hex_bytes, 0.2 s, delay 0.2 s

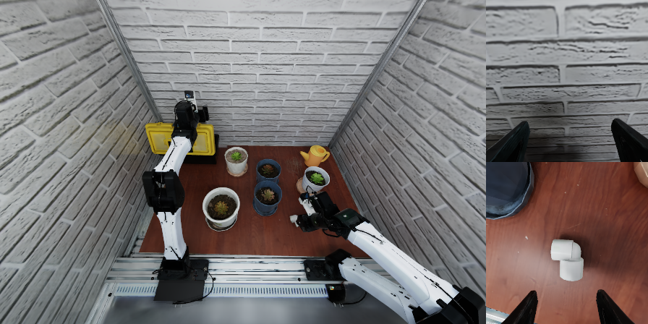R 290 709 231, -14 94 30, 96 6 28, 62. L -228 430 712, 2 4 100, 100 0 -2, 77. Camera 802, 1 78 63, 100 -1 0

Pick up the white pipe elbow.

7D981E9007D878085559E8008008008008008002F8
